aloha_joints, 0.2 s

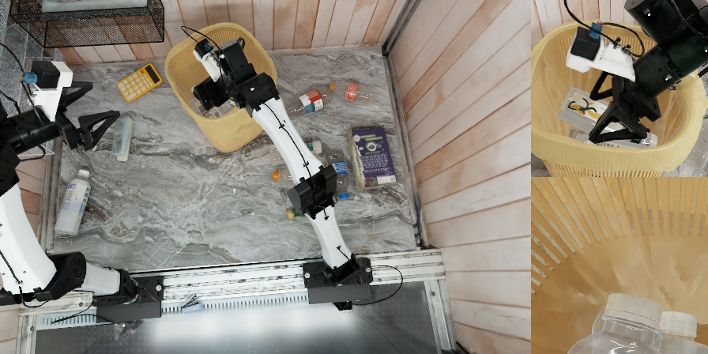R joints 28 134 143 -54 -17 -2, 510 15 246, 46 57 -68, 65 -74 -18, 87. L joints 1 98 140 -78 49 25, 350 187 488, 56 -73 -39, -78 -62 6, 80. Camera 21 -95 1075, 26 -2 -97, -8 -100 0
[0.020, 1.703, 2.441, -1.363, 0.848, 0.432, 0.84, 0.488, 2.330, 2.496, -0.951, -0.289, -0.042, 0.92]

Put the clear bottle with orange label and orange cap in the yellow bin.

[0.020, 1.703, 2.441, -1.363, 0.848, 0.432, 0.85, 0.461, 2.223, 2.478, -1.001, -0.294, -0.074, 0.93]
